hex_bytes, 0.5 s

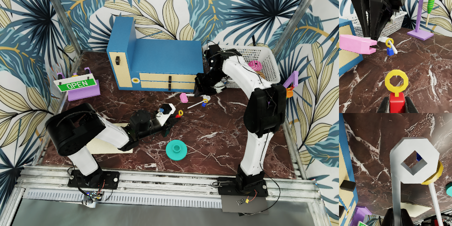R 136 711 530, -42 91 0, 26 12 -96, 7. L 47 731 421, 85 20 50, 51 0 -86, 15. Camera 848, 2 86 52, 100 -2 0

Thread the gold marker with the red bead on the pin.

800800800800800800FFF7D67FD8AC7D77F581CFFF
